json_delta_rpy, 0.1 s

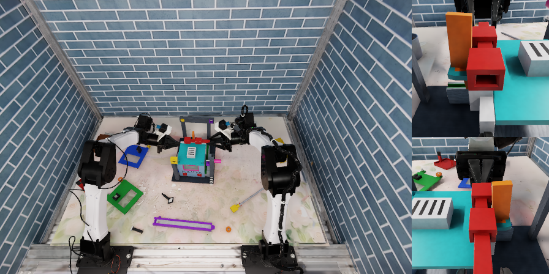R 435 -101 156, 7 96 -26, 100 -7 1, 27. L 448 58 118, -7 -98 -21, -100 7 0, 0. Camera -120 -86 875, 63 1 -78, 0 -100 -2

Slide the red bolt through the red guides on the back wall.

{"right": {"grip": 0.29}}
